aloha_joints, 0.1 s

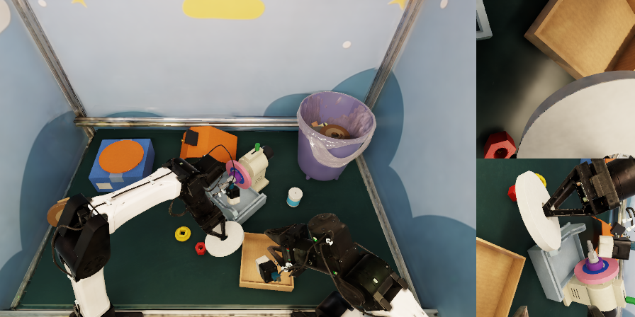R joints 39 33 44 -46 -12 -76, 150 -139 229, 50 66 -56, 62 18 77, 37. L joints -40 108 89 -65 28 10, 228 2 128, -24 -41 -88, -75 -50 44, 48. Camera -133 -43 882, 64 -2 -76, 0 -100 2
[-0.701, 1.881, 1.550, -1.132, 0.492, 0.176, 0.52, 0.677, 0.568, 0.766, -0.809, -0.207, -1.318, 0.40]

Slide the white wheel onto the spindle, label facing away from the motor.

[-0.711, 1.939, 1.665, -1.163, 0.619, 0.146, 0.07, 0.750, 0.564, 0.741, -0.778, -0.121, -1.377, 0.40]
